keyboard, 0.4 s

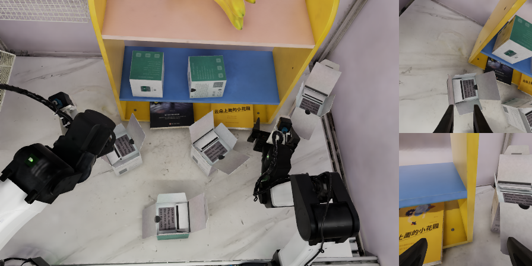R 296 848 435, 20 19 96, 98 2 -20, 94. L -195 662 304, -12 71 69, 90 -22 38, 18. Camera 950, 7 90 43, 100 -8 0

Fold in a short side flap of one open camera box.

L> d27 f40 w24 k9 q2 j1 x13
